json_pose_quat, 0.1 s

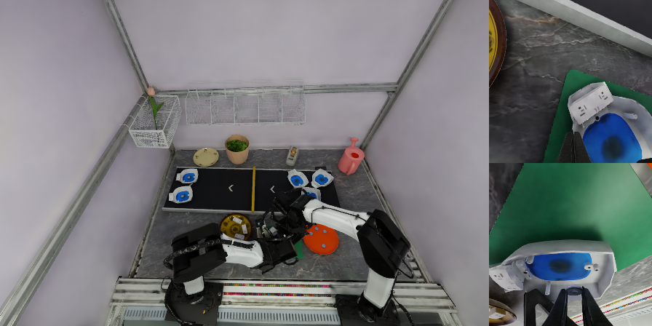R 203 -22 47, -19 20 -96, -74 -67 1, 14. L 207 38 28, 64 -6 -77, 24 -93 28, 2. Camera -100 89 894, 64 8 -76, 9 -100 -3
{"right": {"position": [0.203, -0.022, 0.047], "rotation": [0.051, -0.905, 0.403, 0.129], "gripper": 0.014}, "left": {"position": [0.207, 0.038, 0.028], "rotation": [0.092, 0.925, 0.164, 0.329], "gripper": 0.002}}

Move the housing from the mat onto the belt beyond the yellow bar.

{"right": {"position": [0.211, -0.017, 0.056], "rotation": [0.066, -0.905, 0.402, 0.120], "gripper": 0.010}, "left": {"gripper": 0.000}}
